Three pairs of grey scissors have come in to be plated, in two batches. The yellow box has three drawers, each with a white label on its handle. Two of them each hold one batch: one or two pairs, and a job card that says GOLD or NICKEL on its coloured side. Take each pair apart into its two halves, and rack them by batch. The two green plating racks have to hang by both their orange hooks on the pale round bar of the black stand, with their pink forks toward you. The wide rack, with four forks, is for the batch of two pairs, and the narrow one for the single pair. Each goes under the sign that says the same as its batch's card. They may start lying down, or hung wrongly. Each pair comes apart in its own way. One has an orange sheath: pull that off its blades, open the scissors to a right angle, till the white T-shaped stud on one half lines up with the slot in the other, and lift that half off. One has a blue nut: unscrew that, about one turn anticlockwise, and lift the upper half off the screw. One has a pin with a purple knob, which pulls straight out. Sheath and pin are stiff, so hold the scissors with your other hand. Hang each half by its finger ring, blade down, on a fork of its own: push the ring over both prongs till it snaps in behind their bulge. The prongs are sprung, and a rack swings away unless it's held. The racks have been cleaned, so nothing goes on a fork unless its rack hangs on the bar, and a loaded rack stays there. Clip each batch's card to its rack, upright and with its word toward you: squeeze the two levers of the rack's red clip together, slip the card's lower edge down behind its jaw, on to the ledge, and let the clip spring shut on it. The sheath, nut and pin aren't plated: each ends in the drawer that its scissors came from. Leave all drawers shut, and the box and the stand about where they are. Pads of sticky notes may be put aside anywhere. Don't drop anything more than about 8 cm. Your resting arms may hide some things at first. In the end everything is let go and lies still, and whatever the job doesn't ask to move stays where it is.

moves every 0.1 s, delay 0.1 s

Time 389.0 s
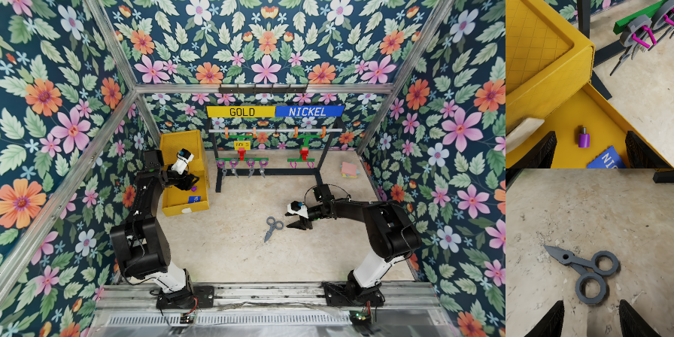C550 R539705346415553500500501600052 L439671381540570559585496447062

L496491477482478507500
L494492478483478507500
L493494478484478507500
L491499479484478508500
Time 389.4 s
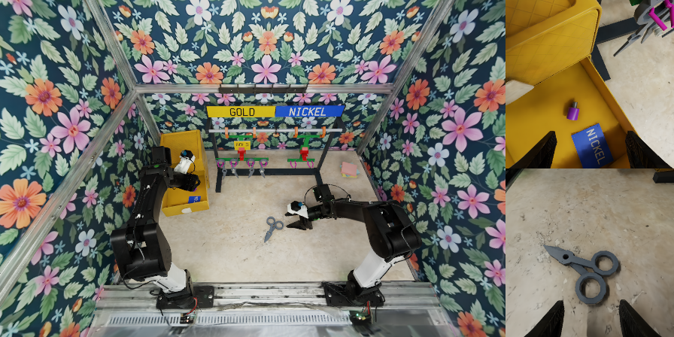C550 R539705346415553500500501600052 L439672375526583549593491465062

L490503480484478508500
L490509485485479508500
L491513490486481507500
L492516495487484506500
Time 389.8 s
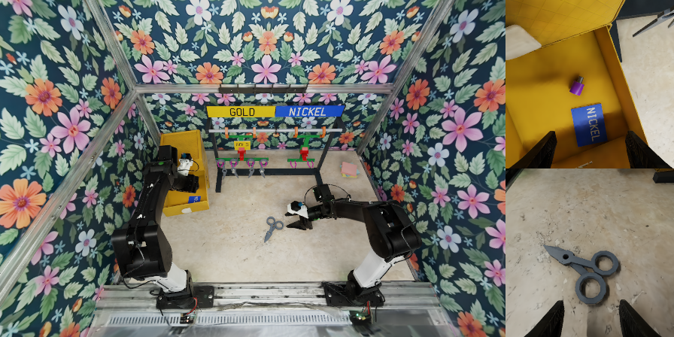C550 R539705346415553500500501600052 L437675369512592538599494485062

L494510497492489505500
L496505500495492504500
L498502502497494504500
L500504503497495503500
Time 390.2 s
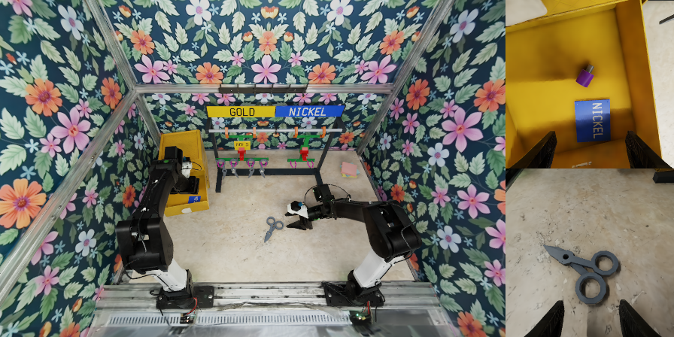C550 R539705346415553500500501600052 L436680368505595530600496497062

L500505504497496503500
L500504504498496503500
L500503505498496503500
L501502505499497503500
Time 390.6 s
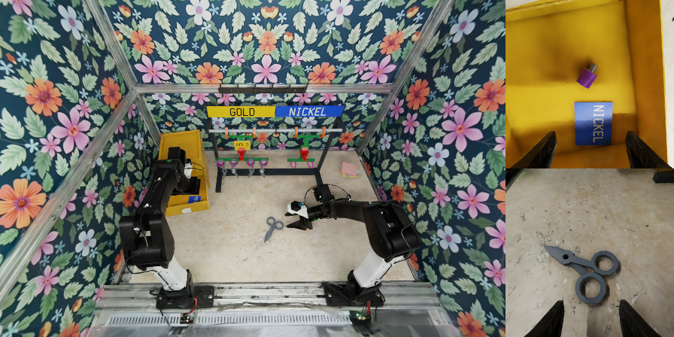C550 R539705346415553500500501600052 L436683368503596526600497501062

L500499505500498503500
L500497504
L499495504
L500495504
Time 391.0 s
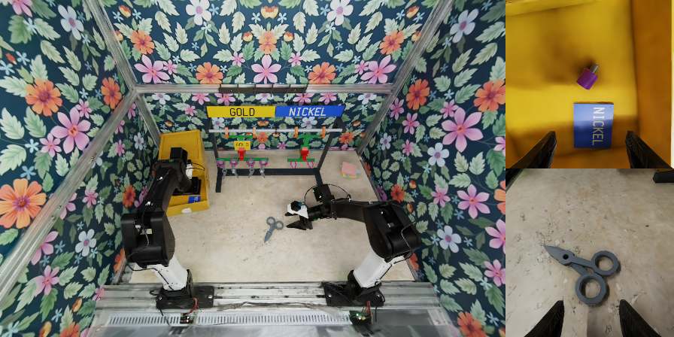C550 R539705346415553500500501600052 L436684369501597525600498503062

L500495504
L500495504
L500496504
L500497503
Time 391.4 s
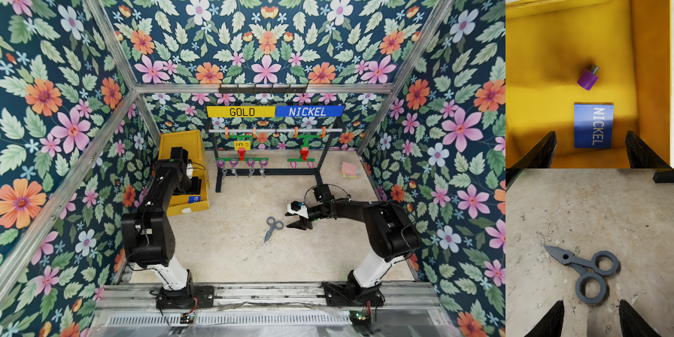C550 R539705346415553500500501600052 L437683369500597525600499503062

hold
hold
hold
hold
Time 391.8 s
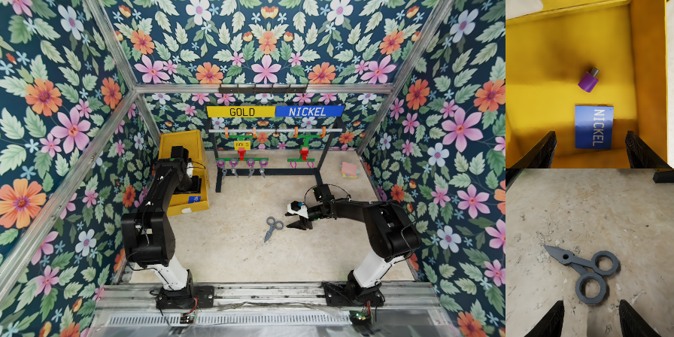C550 R539705346416553500500501600052 L436683370499597526600500503062

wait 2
L500511500
L501520500
L501525499
L501526498
L500522500
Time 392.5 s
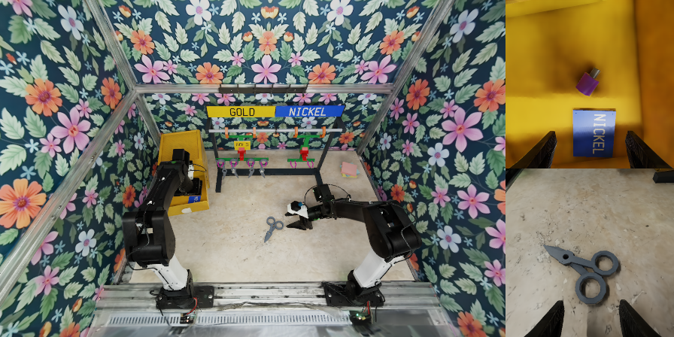C550 R539705346416553500500501600052 L437687370499597526600500503062

L500519500
L500517500
L501514499
L501514499
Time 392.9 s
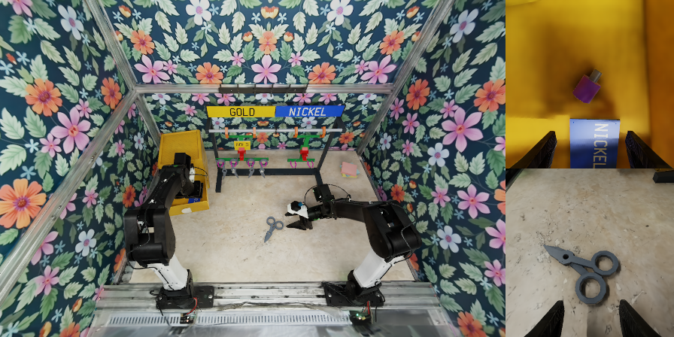C550 R539705346416553500500501600052 L437691370499597526600500503062

L501514498
L500516497
L500515497
L500512496
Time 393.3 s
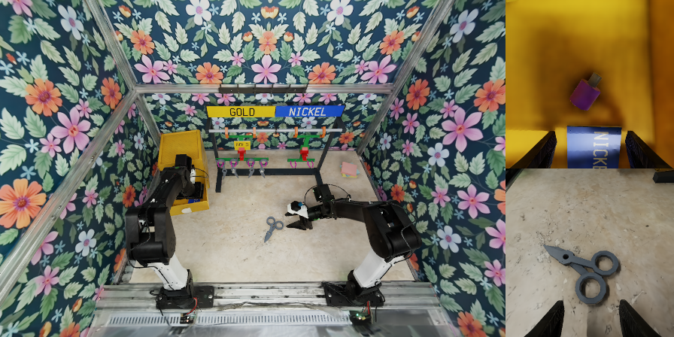C550 R539705346416553500500501600052 L437694370499596527600500503062

L500509497
L500507496
L500506496
L500507495
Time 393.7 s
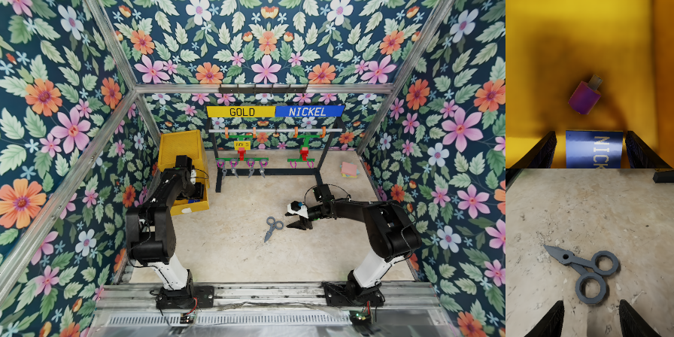C550 R539705346416553500500501600052 L437695371499596527600500503062

L500507495
L500506496
L500505495
L500505495
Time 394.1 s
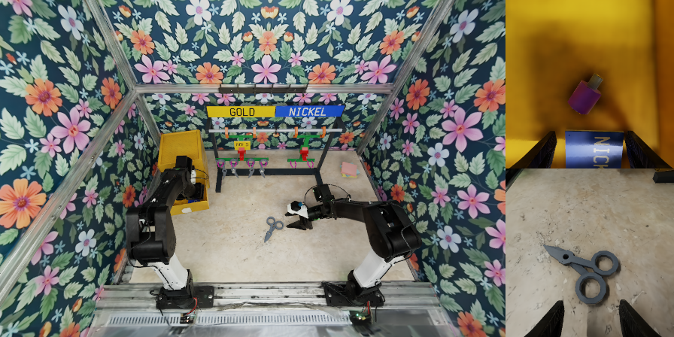C550 R539705346416553500500501600052 L437695371499596528600500503062

L500505494497501499483
L500505494497501499483
L500505493497501499490
L500505493497500499494
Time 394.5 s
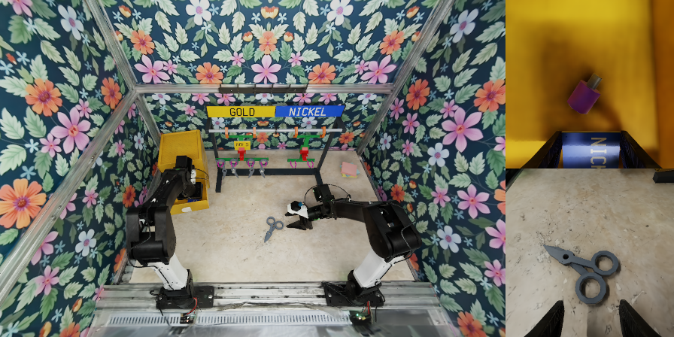C550 R539705346416553500500501600052 L437695372499596529600500503051

L500505493497500499494
L500505493497501500494
L500505493497501500504
L500505493497501500500
L500505493497500499500
L500505493497500499500
L500505493497500499500
L501505493497501499500
L501505493497501500500
L500505493497501500500
R507497508501503501500 L499494495497500500500
R515494516501506501500 L499484498497500499500
R523492526501510501500 L499470498497500499500
R527490532501511501500 L499456502
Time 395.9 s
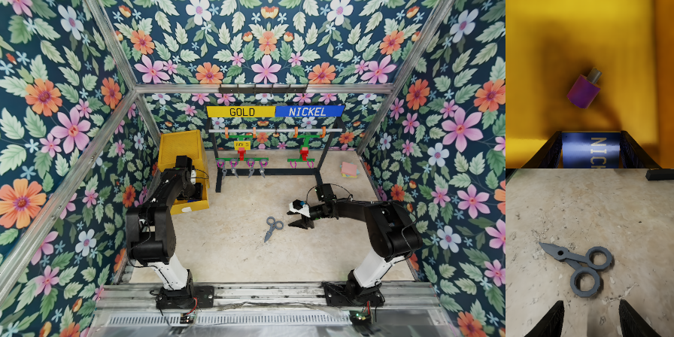C550 R541705348416554502503501600052 L437695370499596527600500503051

R522490530501509501500 L500456501
R517497528501507501500 L500459499
R512505526500505501500 L500463495
R507505519 L500471496
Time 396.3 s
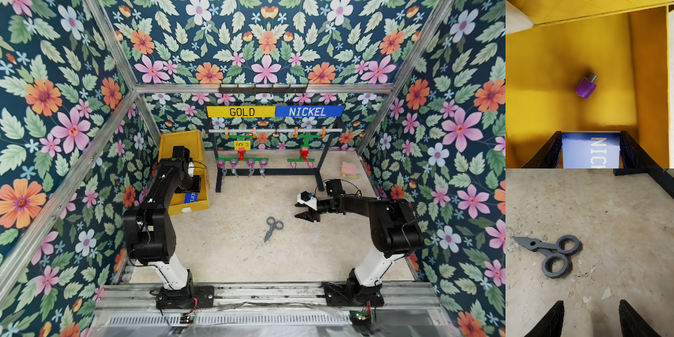C550 R550704358417554513517501599052 L437683372499596526600500503051

R502501512 L500480498
R500494509 L500488498
R498493508503499501500 L500490500
R499493508503499501500 L505483491502499500500
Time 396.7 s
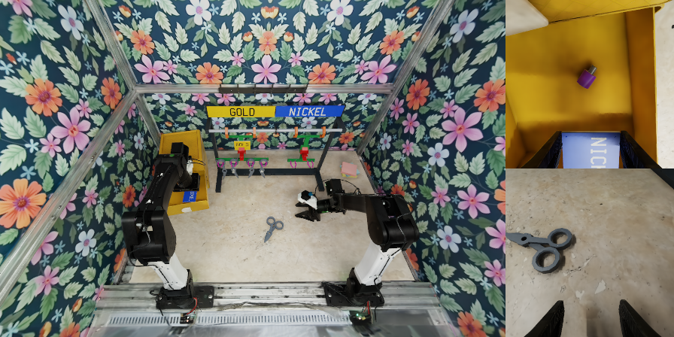C550 R551707360417554513518504598052 L437680370499597524600500503051

R499493507503500501500 L510478480503498500500
R499495504 L516474469503496500500
R499497501 L521473462503494500500
R499498501 L521476459502492500500
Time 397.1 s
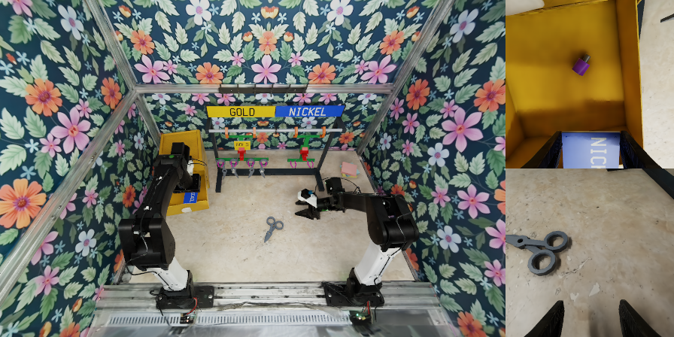C550 R551706361417554514518502598052 L439676367500597525600499504051

R499498501 L513487470500492501500
R499498500 L514492471499491501500
R499498500 L518494470499491501500
R499498499 L525492466500490501500
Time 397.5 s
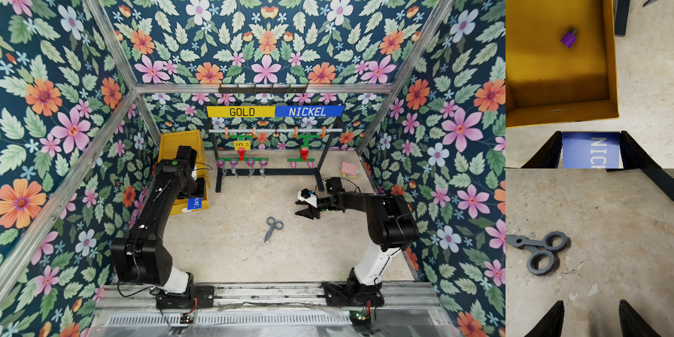C550 R551705362417554514518501598052 L447670356499597526600499509051

L517491473502491501500
L517494475502489501500
L521499476501489501500
L528501474501488501500
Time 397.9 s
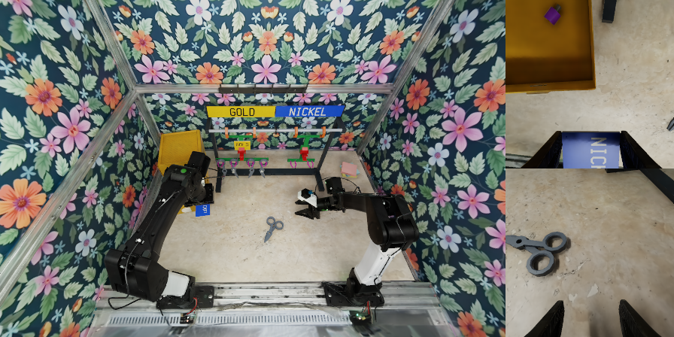C550 R551705362417553515518501598052 L456667348497596527599499513051

L520500480501490501500
L518501483502488501500
L521504484502487502500
L530507482502488502500
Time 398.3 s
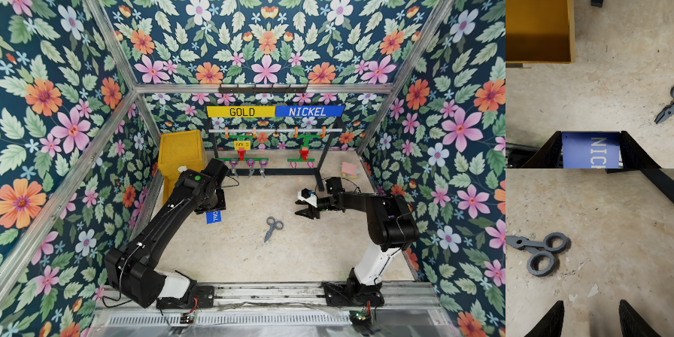C550 R551705362417553514518502598052 L466668342496597526598499519051

L521507487502490501500
L519511491501488502500
L522514492501487503500
L532517491501489503500
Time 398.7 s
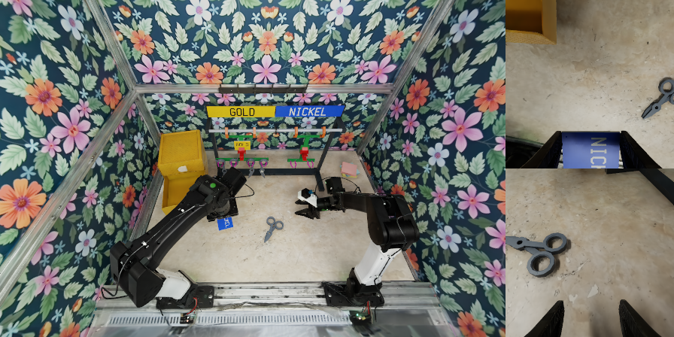C550 R551705362417553515518501598052 L476670337495596526597499524051

L523513494502491502500
L522511498503490501500
L526511499504489500500
L534515498504490501500
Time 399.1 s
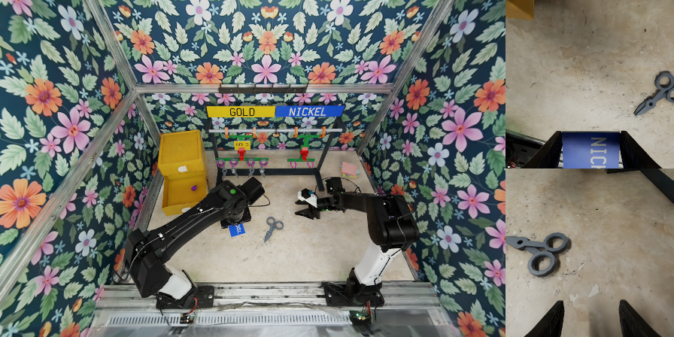C550 R551705362417553515518502598052 L486675333491597524596501530051

L528511500504492500500
L527510502505492499500
L528510503505491499500
L535514502505491500500
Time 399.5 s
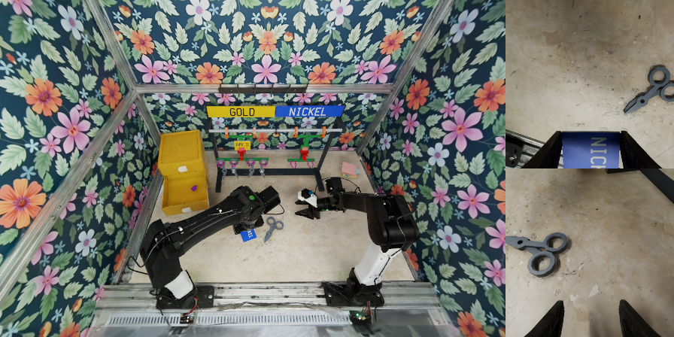C550 R551705362417553515518502598052 L496681331489597523594502534051

L528512501504493500500
L527513501504493500500
L528513502504493499500
L535517502504493500500
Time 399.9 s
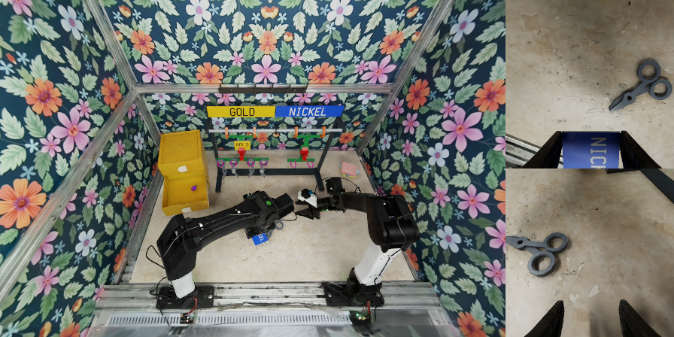C550 R551705362417553515518502598052 L506686330488596523592502539051

L527515501503495500500
L526515501503494500500
L528515500504494500500
L536518500504494500500
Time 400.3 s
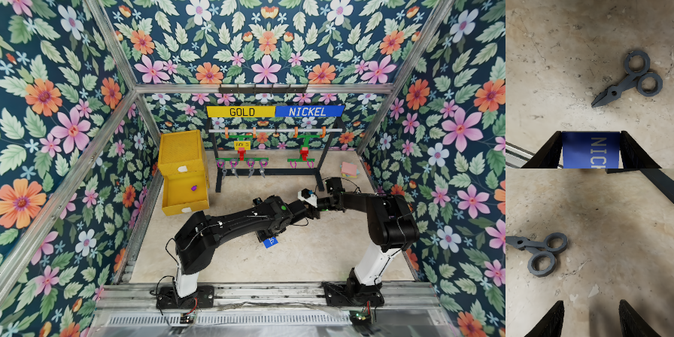C550 R551705362417553515518502598052 L516692329487596523590502543051

L526516499503495501500
L524517499503495501500
L525517500503494501500
L532520499503494501500
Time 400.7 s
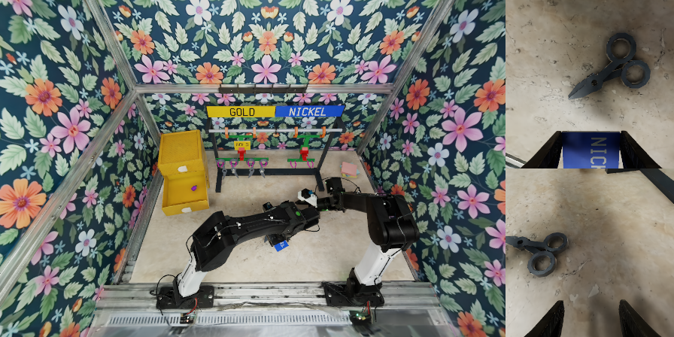C550 R551705362417553515518502598052 L524697328487596524589501545051

L523518498502496502500
L514520498502496503500
L508518500502496503500
L509519501502497502500
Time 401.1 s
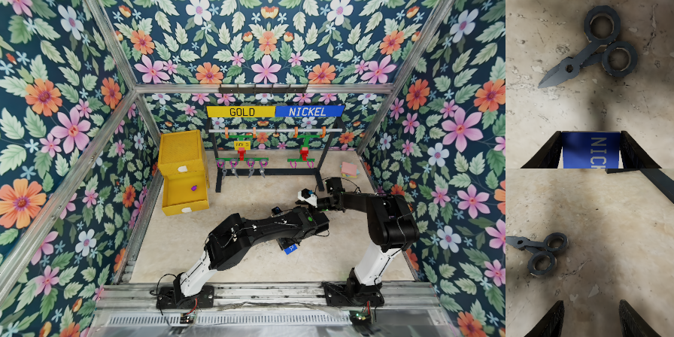C550 R551705362417553515518502598052 L534704327486596524587501549051

L508519500502498502500
L507516500502498502500
L505510501
L503509502
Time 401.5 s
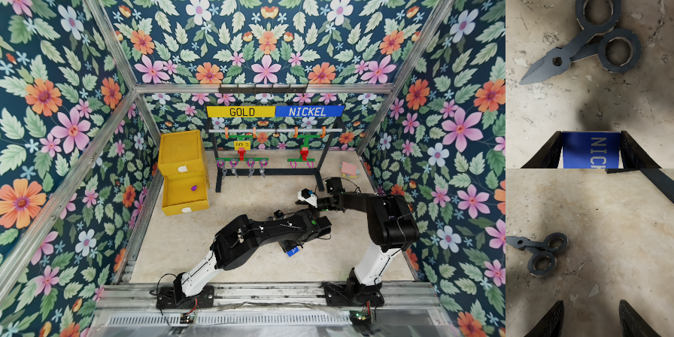C550 R551705362417553515518502598052 L537710326485596523586501550051

L500509502
L499511501
L497513501502500503500
L495515500501500503500
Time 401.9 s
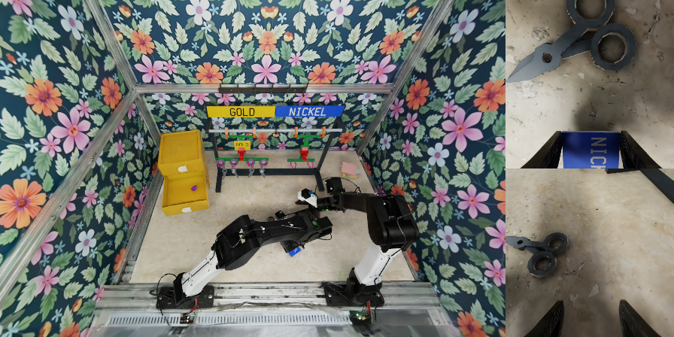C550 R551705362417553515518502598052 L539711327487596524586499551051

L494515499501500504500
L494512499501500504500
L494510500501500504500
L494508500501500504500
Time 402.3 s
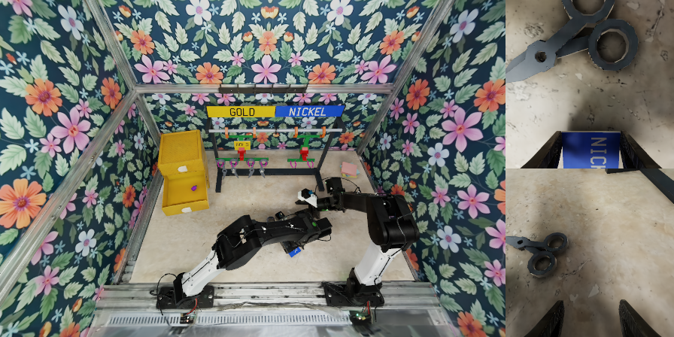C550 R551705362417553515518502598052 L539713327487596524586499551051

L493508499501500504500
L493508499501500504500
L493507499501500504500
L494506499501500504500
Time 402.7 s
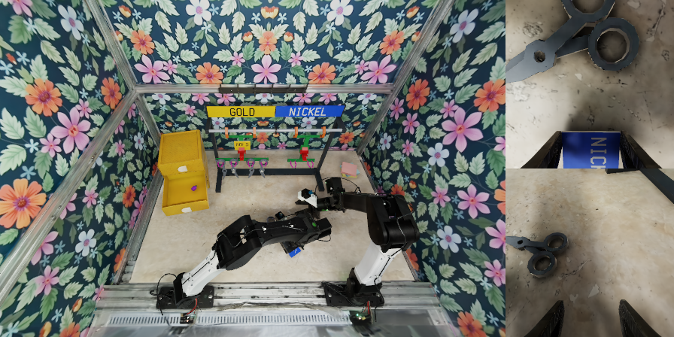C550 R551705362417553515518502598052 L539714327487596524586499551051

L495504500501500503500
L496502500
L497500500
L498499500
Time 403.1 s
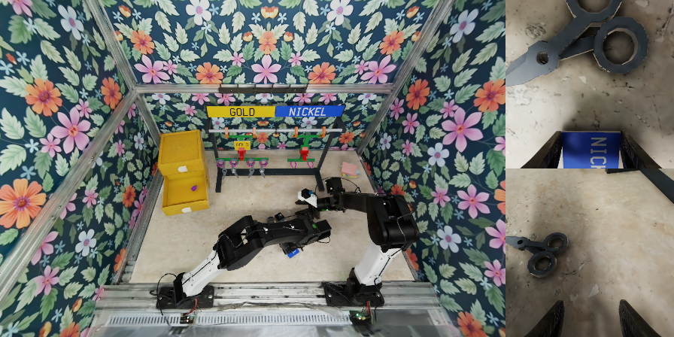C550 R551705362417553515518502598052 L538715327484595525586501551051

hold
hold
L499499499500500500514
L499499500500500500512
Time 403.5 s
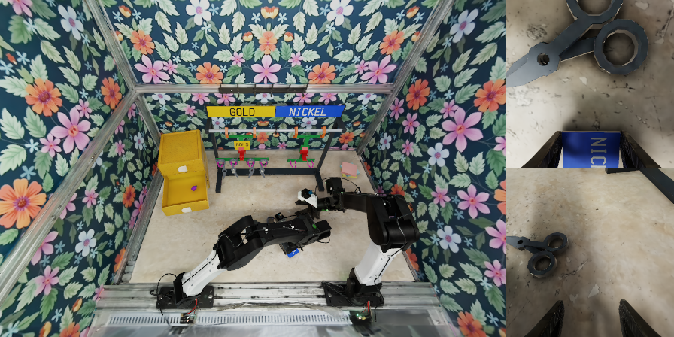C550 R551705362417553515518502598052 L538715327484595525586501551051

L499499500500500500508
hold
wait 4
L501485500
L501472500
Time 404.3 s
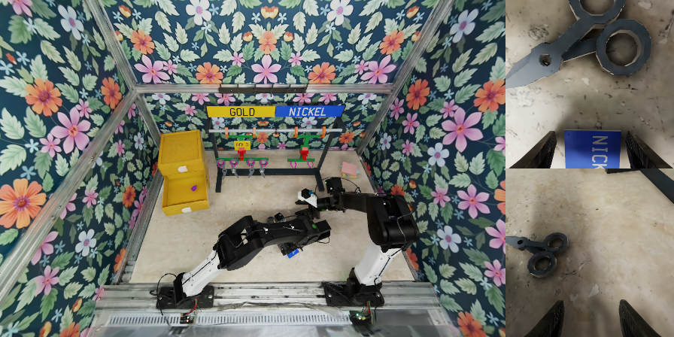C550 R551705362417553515518502598052 L537715326483595525586502551063

L484460503504501501500
L469452507508503501500
L456455508510504502500
L456459511512505501500
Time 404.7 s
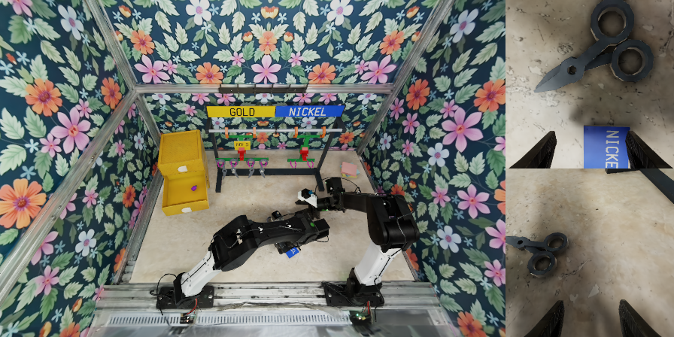C550 R551705362417553515518502598052 L531708326480594528587504550063

L460469513512505501500
L461477516512505501500
L463480518513505500500
L464479519513505499500
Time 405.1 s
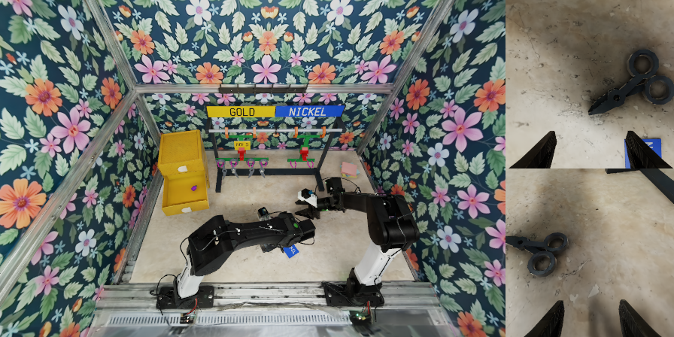C550 R551705362417553515518502598052 L515700327476590537589504546063

L466479519514506499500
L466480519514506499500
L465482518514506500500
L464484518514506500460
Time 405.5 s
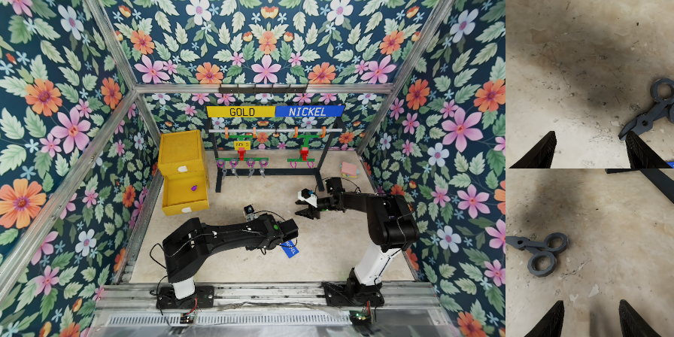C550 R551705362417553515518502598052 L500696329475585547591503542063

L464484519515506500460
L464485519515506500471
L465485519515506500492
L465486519515506500500
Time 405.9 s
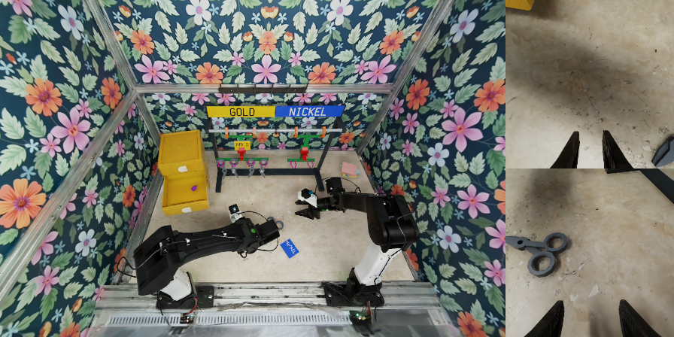C550 R551705362417553515518502598052 L485694331475579557593502538018

L465486518515506501500
L465486518515507501500
L466486519515507501500
L466486519516507502500
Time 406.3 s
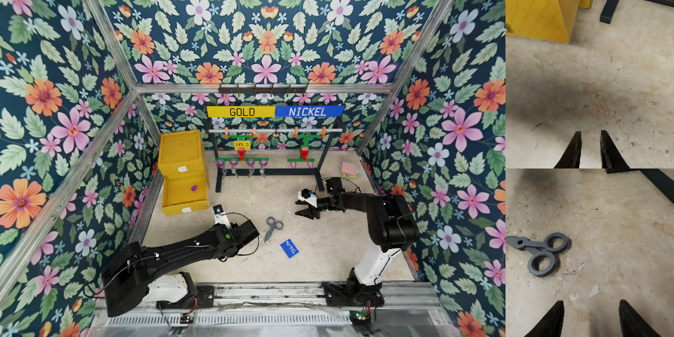C550 R551705362417553515518502598052 L471693333476571566594501534016

L466485519516507502500
L466485519516508503500
L466483520516508503500
L470482520515509503500
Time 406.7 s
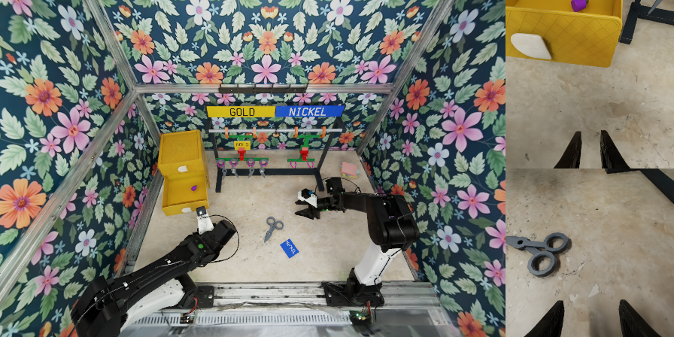C550 R551705362417553515518502598052 L454693335474563574595501532016

L476482519514511502500
L483482518512512502500
L490482517512513502500
L499482517510512501500
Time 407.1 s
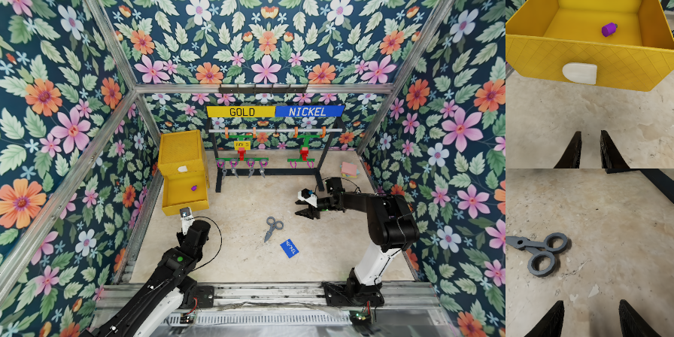C550 R551705362417553515518502598052 L441691337473555579595501532016

L502482516510512500500
L502480516511510499500
L500480514511509499500
L501480514511508499500
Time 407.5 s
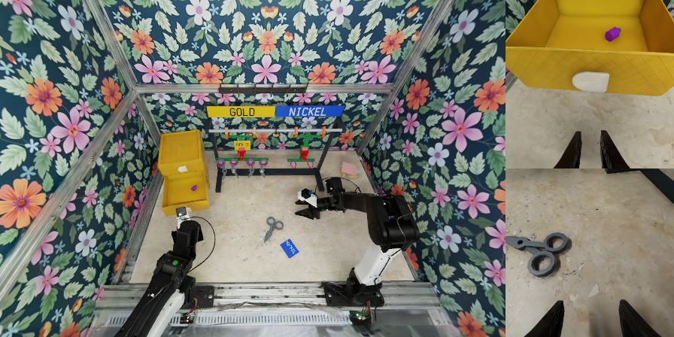C550 R551705362417553515518502598052 L437691339475553581596503527016

L502479514511508499500
L501479513512507499500
L500478513512507499500
L502478513512507499500
